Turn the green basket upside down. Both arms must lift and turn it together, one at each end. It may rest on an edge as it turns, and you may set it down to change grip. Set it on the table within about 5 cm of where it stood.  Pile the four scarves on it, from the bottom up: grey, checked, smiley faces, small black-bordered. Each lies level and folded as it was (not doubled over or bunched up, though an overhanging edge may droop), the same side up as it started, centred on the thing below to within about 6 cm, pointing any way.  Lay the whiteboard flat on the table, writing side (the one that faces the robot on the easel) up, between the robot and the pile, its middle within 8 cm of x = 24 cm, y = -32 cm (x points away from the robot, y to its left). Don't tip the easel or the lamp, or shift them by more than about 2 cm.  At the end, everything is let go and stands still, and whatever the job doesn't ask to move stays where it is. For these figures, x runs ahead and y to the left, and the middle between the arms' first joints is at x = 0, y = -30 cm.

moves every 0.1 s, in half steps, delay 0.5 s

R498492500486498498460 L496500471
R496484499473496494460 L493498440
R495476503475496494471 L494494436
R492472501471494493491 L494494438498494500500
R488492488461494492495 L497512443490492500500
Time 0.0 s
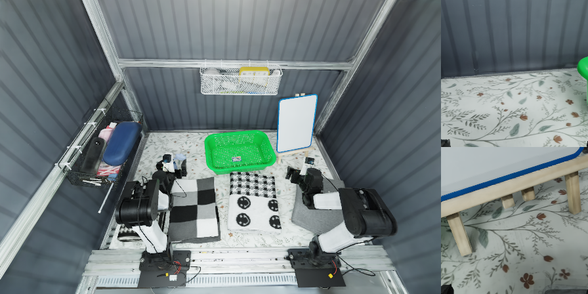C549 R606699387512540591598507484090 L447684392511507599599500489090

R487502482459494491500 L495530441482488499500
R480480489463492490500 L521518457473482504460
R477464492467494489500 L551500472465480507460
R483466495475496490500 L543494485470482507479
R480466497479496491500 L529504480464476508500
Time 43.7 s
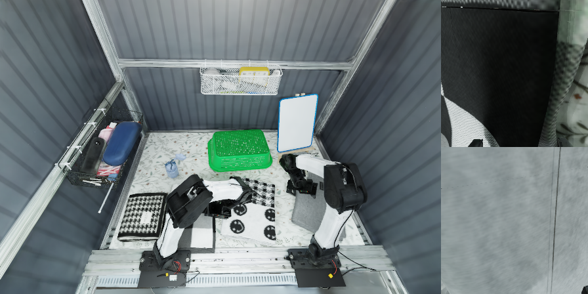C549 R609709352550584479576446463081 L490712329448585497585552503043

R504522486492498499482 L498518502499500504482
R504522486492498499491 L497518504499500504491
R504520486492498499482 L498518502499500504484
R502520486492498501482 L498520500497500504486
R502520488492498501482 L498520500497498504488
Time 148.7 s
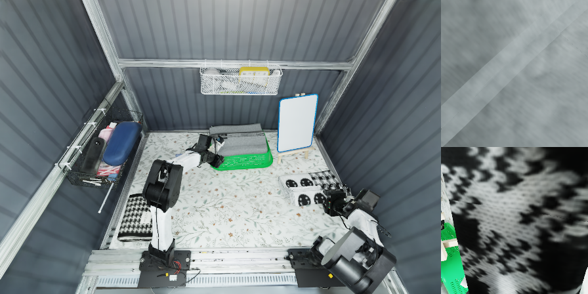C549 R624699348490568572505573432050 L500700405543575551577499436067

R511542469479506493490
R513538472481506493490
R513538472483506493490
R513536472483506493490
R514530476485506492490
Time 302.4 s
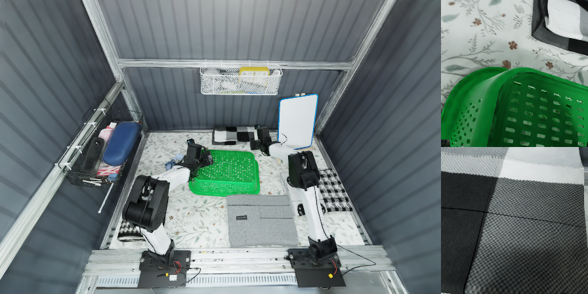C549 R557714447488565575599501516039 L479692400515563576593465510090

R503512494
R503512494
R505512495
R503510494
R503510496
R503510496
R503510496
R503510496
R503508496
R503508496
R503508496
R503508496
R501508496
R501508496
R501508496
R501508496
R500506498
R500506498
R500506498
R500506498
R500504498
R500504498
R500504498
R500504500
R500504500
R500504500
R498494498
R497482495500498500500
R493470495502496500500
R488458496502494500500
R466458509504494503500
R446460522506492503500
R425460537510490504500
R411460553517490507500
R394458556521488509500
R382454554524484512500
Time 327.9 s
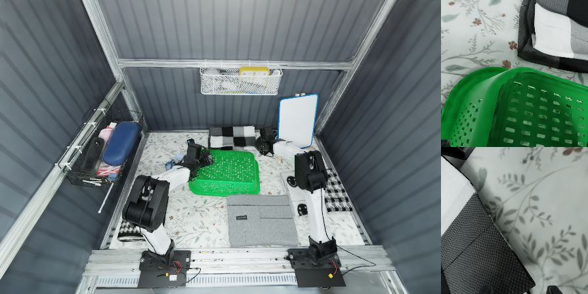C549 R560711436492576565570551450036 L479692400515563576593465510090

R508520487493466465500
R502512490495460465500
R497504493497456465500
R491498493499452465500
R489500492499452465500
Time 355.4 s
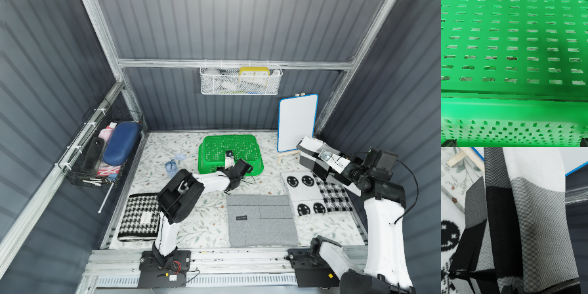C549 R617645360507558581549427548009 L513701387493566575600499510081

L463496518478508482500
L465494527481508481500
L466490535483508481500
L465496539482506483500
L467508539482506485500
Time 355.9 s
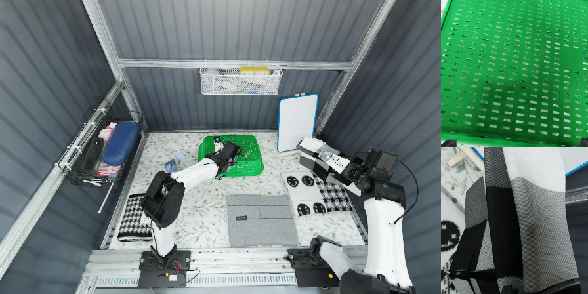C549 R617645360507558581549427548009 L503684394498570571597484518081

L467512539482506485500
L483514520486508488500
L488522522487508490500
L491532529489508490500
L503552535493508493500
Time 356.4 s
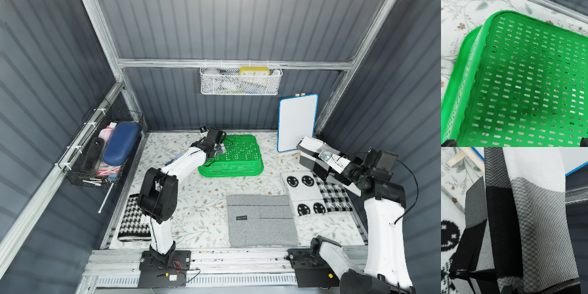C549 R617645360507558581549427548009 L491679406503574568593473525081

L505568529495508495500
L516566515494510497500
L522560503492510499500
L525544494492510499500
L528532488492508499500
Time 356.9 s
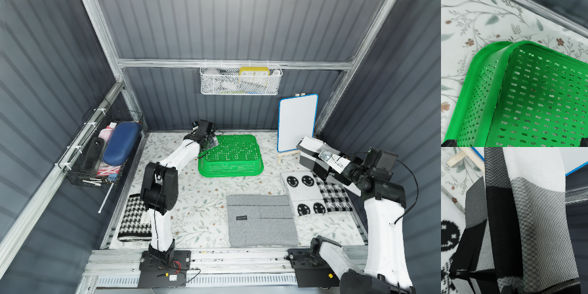C549 R617645360507558581549427548009 L484681414505575566590468529081

L538522488494508497500
L544516489494506497500
L554512490494506497500
L558508491496506499500
L554508488496506499500
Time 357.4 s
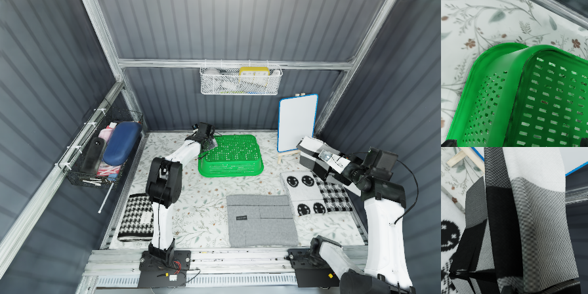C549 R617645360507558581549427548009 L483690419505577564590469530081

L553510486494506499500
L549512485494506499500
L547512485494508499500
L537514484492508499500
L529514484492506499500
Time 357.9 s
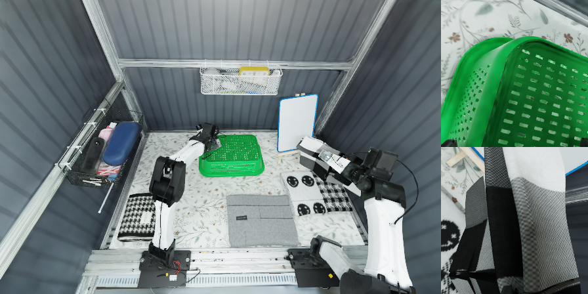C549 R617645360507558581549427548009 L489691420505576564590469530081

L513498470490506500500
L501484456488506502500
L505444444490508500500
L510402437496506497500
L514398450503506494500
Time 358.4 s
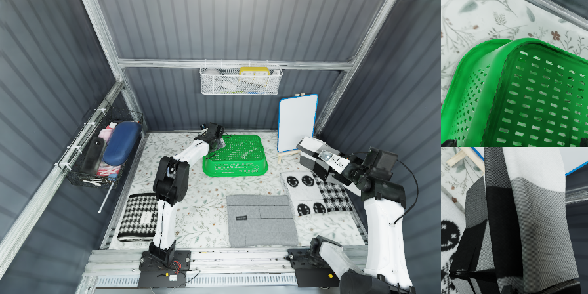C549 R617645360507558581549427548009 L493691420506576565590469529081

L518416464505506495500
L515454472501506496500
L510486475496506499500
L508492475494506499500
L510490477496506499500
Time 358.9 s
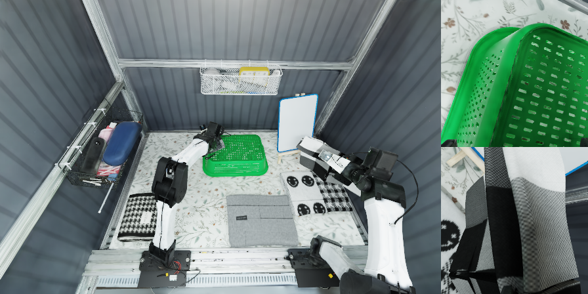C549 R617645360507558581549427548009 L493685415505579562591471530081

L511488480498506498500
L511488483
L508490489
L503498494
L502508498
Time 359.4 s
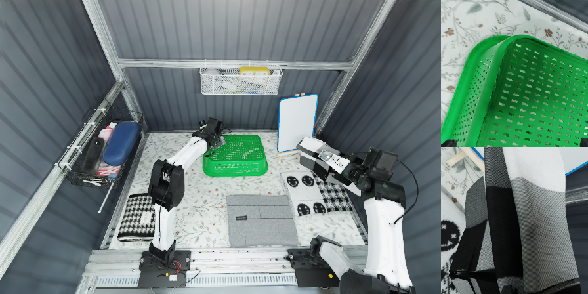C549 R617645360507558581549427548009 L493681414506578562591470529081

L500510498
L500508500
L500504502
hold
hold
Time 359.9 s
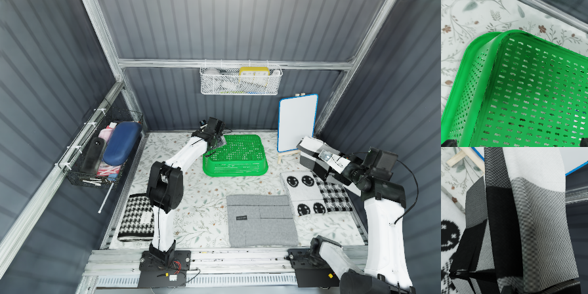C549 R617645360507558581549427548009 L494678412508577563591468527081

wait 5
L514506476500512512509
L528510450499524522509
L526508449501524520505
L529490442504526523500
L524480439508526526500
L519478446508522524500
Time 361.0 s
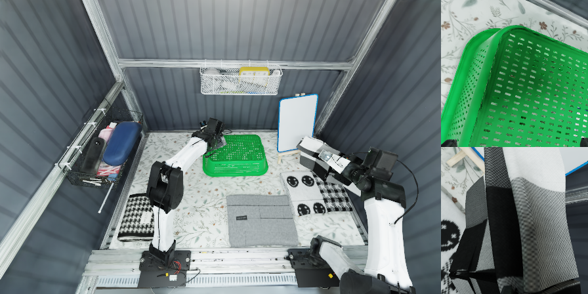C549 R617645360507558581549427548009 L495679411509578562591469526085

L522480441506526525500
L523486435505526529500
L514492437504522529500
L515494430503524531500
L514494425501526533500
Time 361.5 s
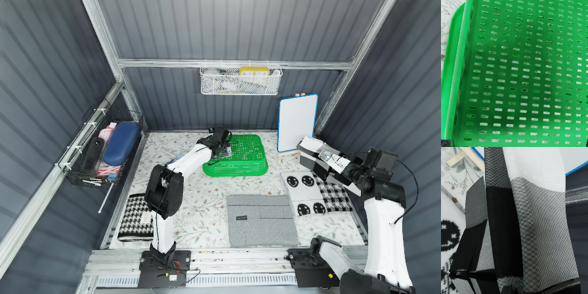C549 R617645360507558581549427548009 L502683398510581558598482508089

L509496433501522531500
L511494429501524531500
L512498425501526533500
L506498434501522531500
L509498431501524533500
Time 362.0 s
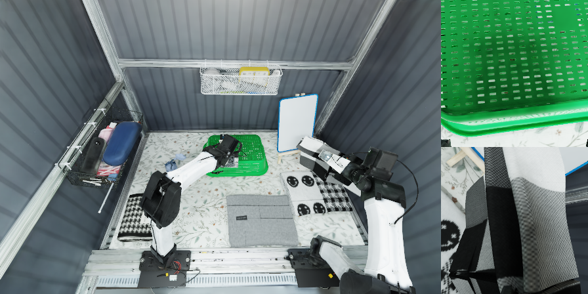C549 R617645360507558581549427548009 L509682387510581558599495491089

L511498431501524533500
L505498440499520530500
L510500435501524531500
L511500433501526533500
L505496444502522529500
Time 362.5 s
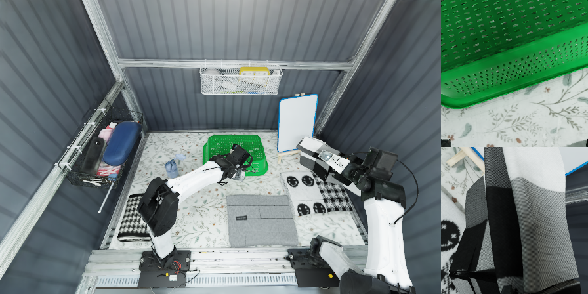C549 R617645360507558581549427548009 L516682371508582557595511470089

L510498439501524531500
L514498439503526531500
L510496453504520527500
L518498448504524529500
L523502447503526531500
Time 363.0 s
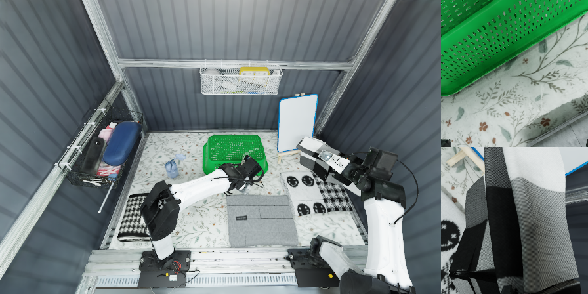C549 R617645360507558581549427548009 L523683357507584554584524452089

L517506458504522529500
L520514449503524533500
L521516445503526535500
L517512456505522531500
L520514449505526531500
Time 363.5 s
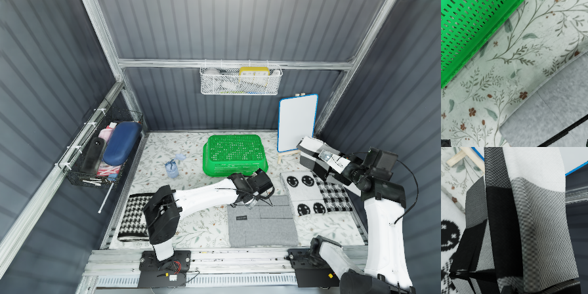C549 R617645360507558581549427548009 L528683346506584554571534438089

L519516446505526533500
L517512456505522531500
L520518449505524531500
L519520446507526533500
L516518452507522530500
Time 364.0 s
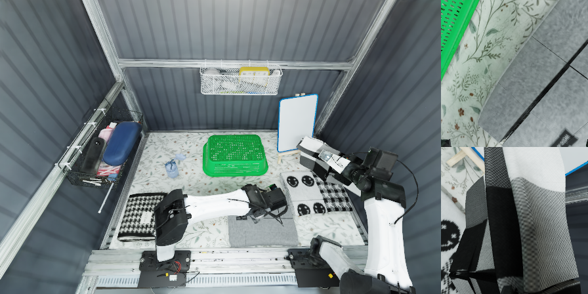C549 R617645360507558581549427548009 L535685335505585552554542427089

L519522446507524532500
L516522448507522532500
L516522450507522530500
L503516470508516524500
L496514477509512522500
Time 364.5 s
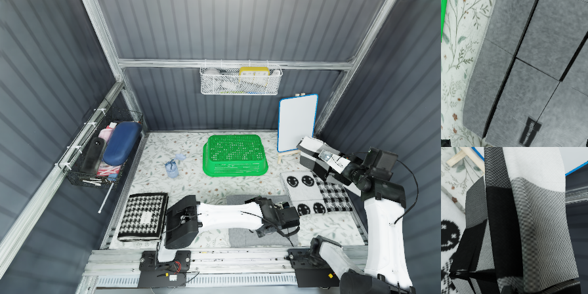C549 R617645360507558581549427548009 L542688323504585552534548419089

L497512483509510520500
L501514482509510520500
L501516478507510519500
L501514484507508517500
L498510489508506515500
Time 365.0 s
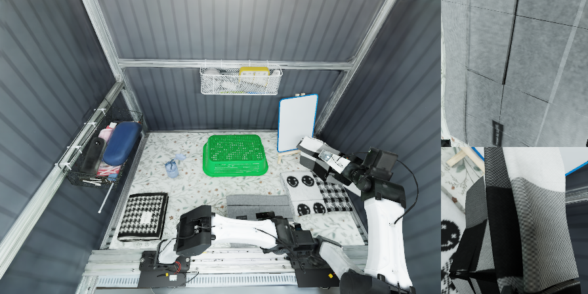C549 R617645360507558581549427548009 L548692311503585552516551415089

L495510491508506515500
L495510491508506515500
L498510489508506515500
L495510493508504515500
L492508499508502513500
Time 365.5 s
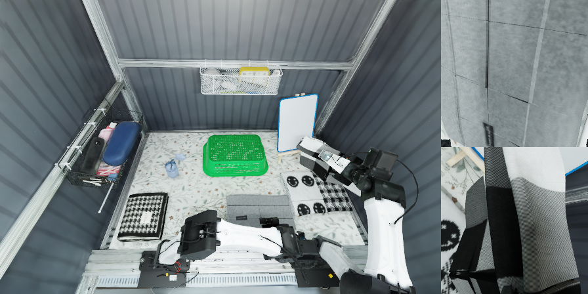C549 R617645360507558581549427548009 L550694307502585553508552415089

L489506502508502513500
L489504506508500511500
L489504506508500511500
L491504505508500511500
L491504505507500509500
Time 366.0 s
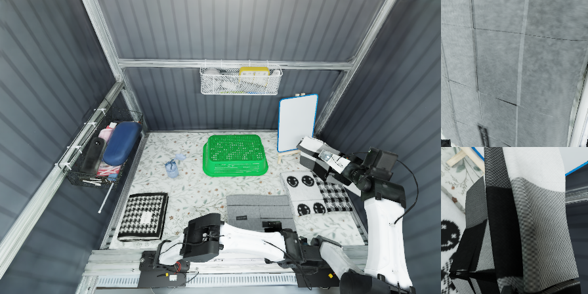C549 R617645360507558581549427548009 L551695304502585553503553415089

L493502503505500507500
L493500503
hold
hold
hold
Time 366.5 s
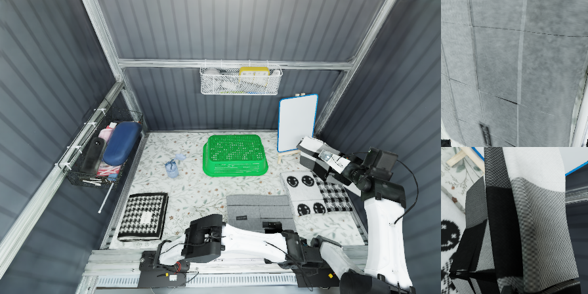C549 R617645360507558581549427548009 L551695304499584555500555416089

hold
L506530503499500496500
L511560508499500494500
L510572512499500494500
L508566515
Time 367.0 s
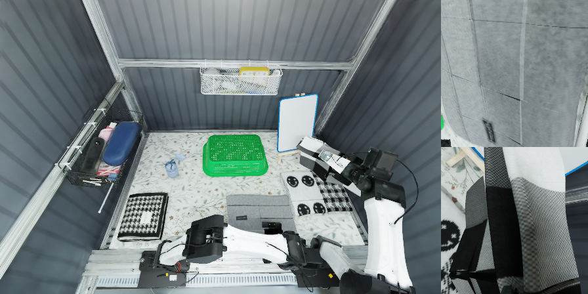C549 R617645360507558581549427548009 L550695305497583556499556417089

L507554517499502496500
L504540527498502498493
L503536535498502500493
L501530535498500500490
L497528530500500500494
L496528515500500502488
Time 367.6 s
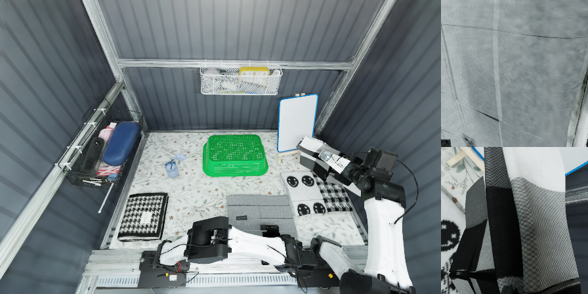C549 R617645360507558581549427548009 L550704305498583556500556417089

L493532509499500504491
L493526509499500504482
L493520509499500504482
L493514509500500502482
L493512509500500502482
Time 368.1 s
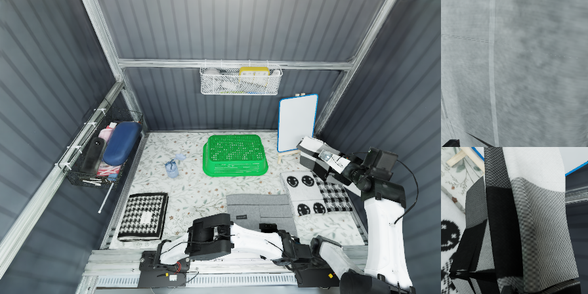C549 R617645360507558581549427548009 L550709309499583556501556417075

L494510509500500502482
L494508509498500502482
L495506507498500502491
L495506507498500502491
L493506505498500502491
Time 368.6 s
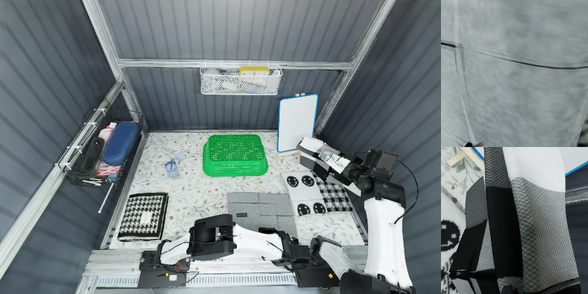C549 R617645360507558581549427548009 L550712309498583556500556417047

L493504503
L494504501
L494504501
L494504499
L494504497
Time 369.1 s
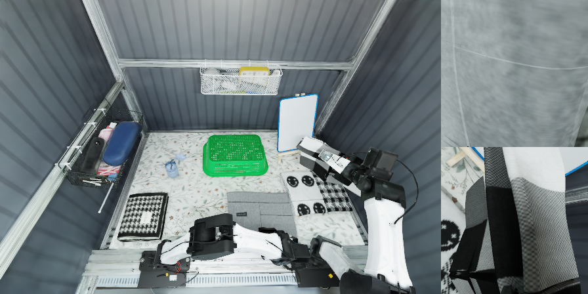C549 R617645360507558581549427548009 L550712310498583556500556417047

L490492496
L486482498497500506490
L488468500
L488454500
L492446499500500502490
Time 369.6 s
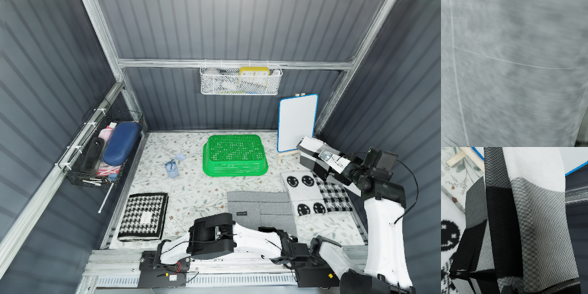C549 R617645360507558581549427548009 L550712310499583556500556417047

L500438498
L509440495501502494490
L515442496502502490490
L517446495502502488490
L517448495504500488490
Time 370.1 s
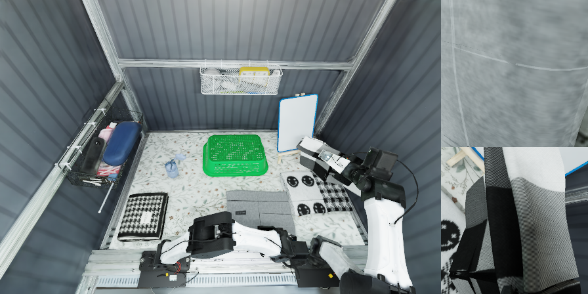C549 R617645360507558581549427548009 L549712311496583555499555417046

L517448495504500486490
L519448495504500486490
L519454495504500486490
L517466497504500488490
L512482498503500492490
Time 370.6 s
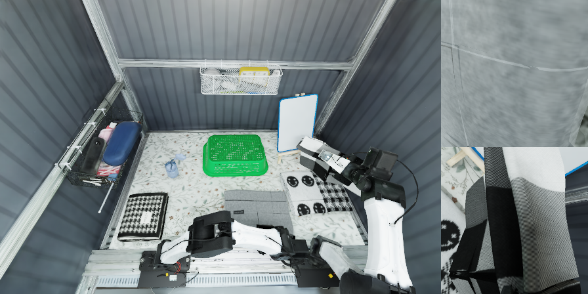C549 R617645360507558581549427548009 L547710312493584554497554416046

L508496499
L506500499
L506500499
L506502501
L504502501
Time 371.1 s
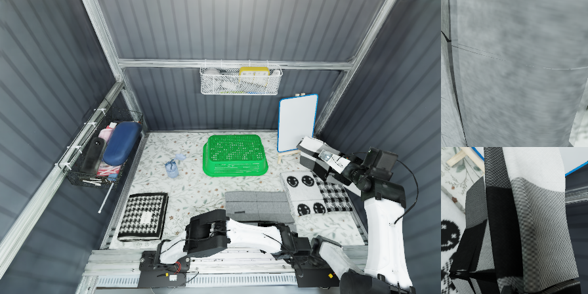C549 R617645360507558581549427548009 L548704312496584554500554416046

L502504502
L502504502
L502504502
L502504502
L500504502
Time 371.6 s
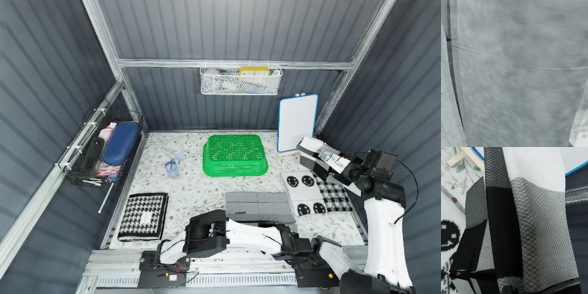C549 R617645360507558581549427548009 L549704311497584555500555416046

L500504500
L497498504504500501490
L493492505506500503490
L487476508512500504490
L480462511514502504490
L475438518517502505490
L466418523519502505490
L459390530523504506490
L456372536526506504490
L455360543528508504490
L453356551527508506490
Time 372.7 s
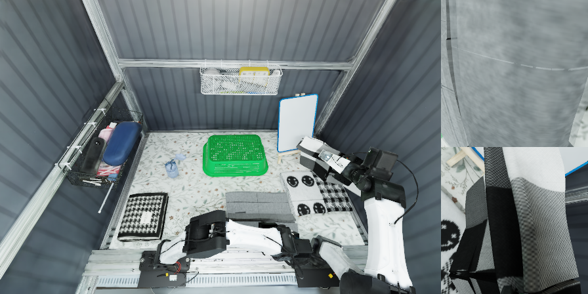C549 R617645360507558581549427548009 L548701313497580560499560420046

L454358562527508506490
L454362572528508504490
L456370588528506504490
L458372599528506502490
L466380610528504502490
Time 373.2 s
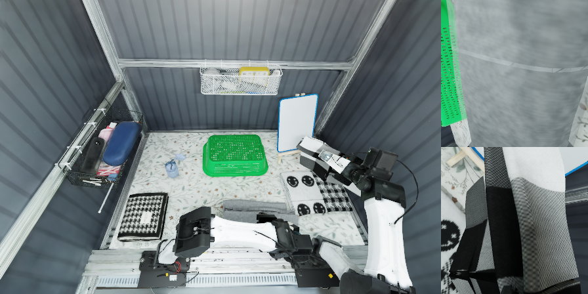C549 R617645360507558581549427548009 L544684317499573569497569427046

L472388615529502498490
L480404610527500498490
L486418601525500496490
L489426593523500496490
L496440564519500493490
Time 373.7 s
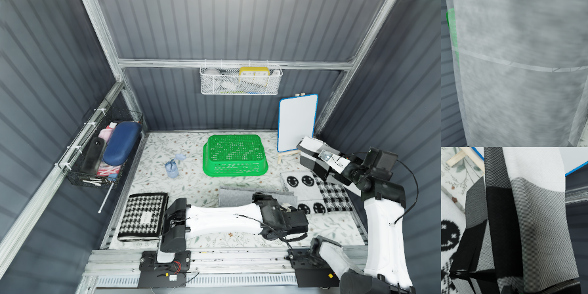C549 R617645360507558581549427548009 L538662330502564576494576436046

L493438568520498491490
L492436576520496489490
L490432591522494487490
L490438573518494487490
L494442574518496489490
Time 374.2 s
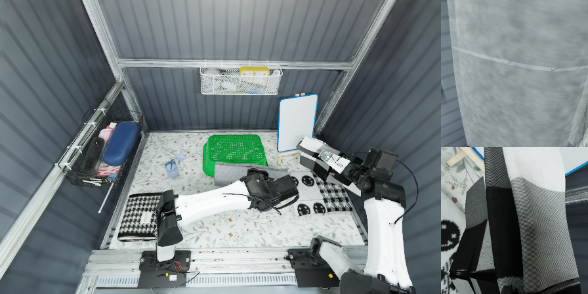C549 R617645360507558581549427548009 L534652349499557582492582443046

L498446577518496489490
L500450591520494489490
L499458605520494489490
L505470608520496491490
L512476605517498493490
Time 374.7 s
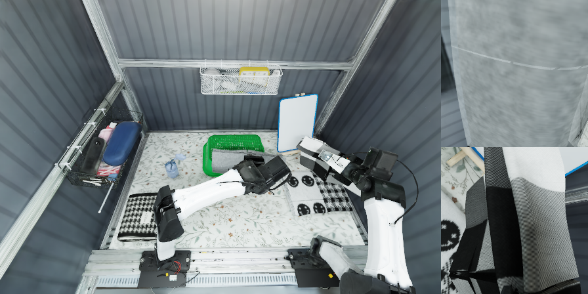C549 R617645360507558581549427548009 L531647363497551586494586449046

L514474603518500491490
L518470604518502487490
L516470604518502487490
L516472606520504487490
L516476606520506487490
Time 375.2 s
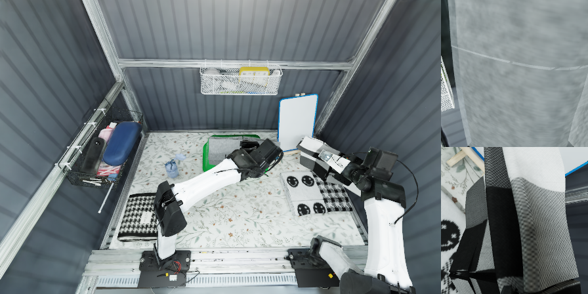C549 R617645360507558581549427548009 L528642378492545589496589455046

L514478603520506487490
L514478605521508485490
L513476607523508485490
L512474605525510486490
L512474605525510486490
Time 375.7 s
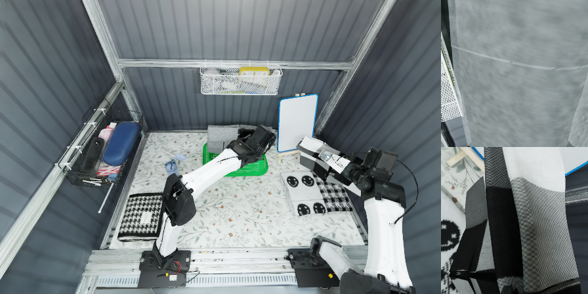C549 R617645360507558581549427548009 L526643398488539591496592461046

L513474599525512486490
L514470589525512486490
L514468577525514486490
L516466567525514486490
L517462559525514486490
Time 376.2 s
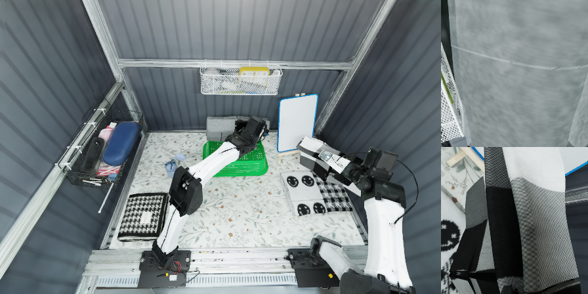C549 R617645360507558581549427548009 L524646415487535593495593465046

L516460551523512485490
L516458539523510485490
L515458535521510485490
L513460534521510485490
L510462536521510485490
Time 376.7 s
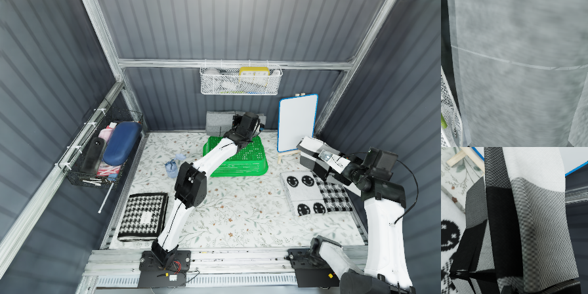C549 R617645360507558581549427548009 L523649428489531595494595469046

L506466537520508487490
L506466537518508487490
L509464534519508485490
L512460526519508485490
L513458520518508487490
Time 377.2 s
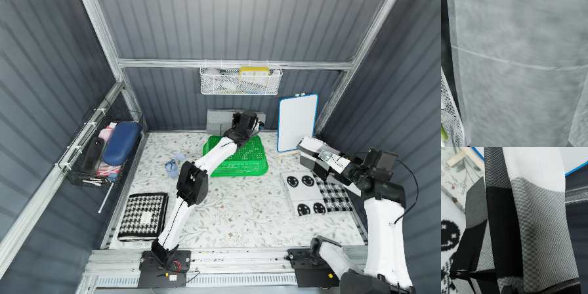C549 R617645360507558581549427548009 L523649433491528596494596472046

L513458518518508487490
L513458518519508485490
L513458518519508485490
L511462518516508486490
L508466513514506488490
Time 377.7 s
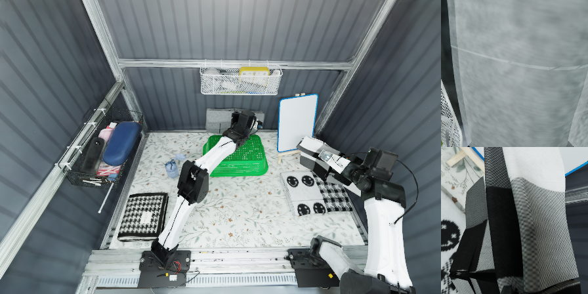C549 R617645360507558581549427548009 L522651435490527596494596472046

L505472509511504492490
L503482505507502493490
L502488502
L500494500
hold
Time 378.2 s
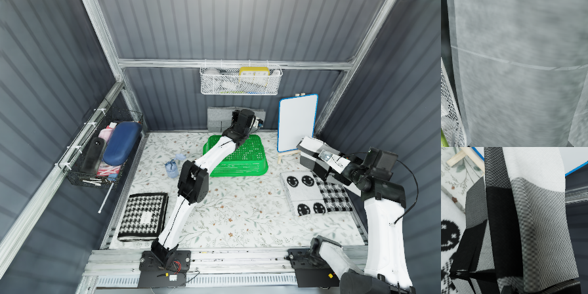C549 R617645360507558581549427548009 L524648437494523597496597476046

hold
hold
hold
L500510490500498498490
L501520482499498496490
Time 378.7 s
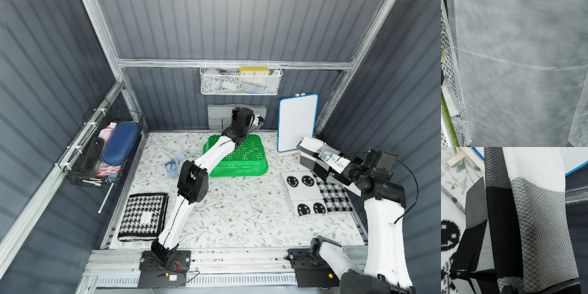C549 R617645360507558581549427548009 L524645438496520598499598480046

L502546462493498495490
L499554443487498494490
L495512444493496493490
L499486431487498494490
L499476419480498497490
L493480414476498500490
